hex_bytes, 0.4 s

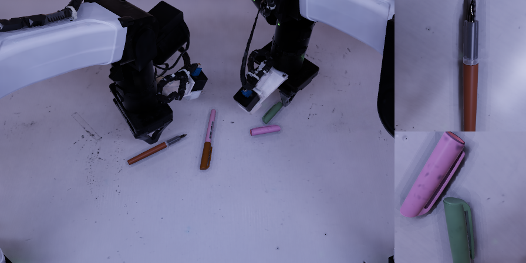R 155 634 483, 1 100 -2, -69 3 72, 36. L -88 613 393, 1 100 2, 51 2 -86, 39. Camera 695, 0 85 53, 100 0 0

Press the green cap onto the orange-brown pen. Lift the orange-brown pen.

8048057EC7F07FD80DA008037FF8067FF7FF80E92B
